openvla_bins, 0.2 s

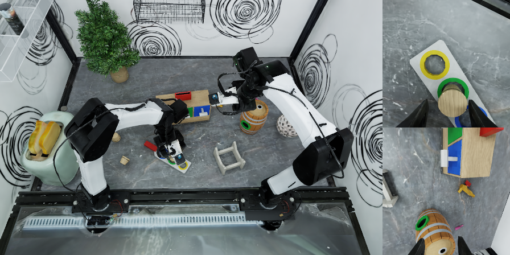R 156 -86 830, -15 20 97, -13 -97 18, 41. L -71 107 924, 11 66 74, -88 41 -24, 49. Camera 881, 1 -51 -86

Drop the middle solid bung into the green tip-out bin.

128 128 128 128 128 128 111 127 129 129 128 128 128 135
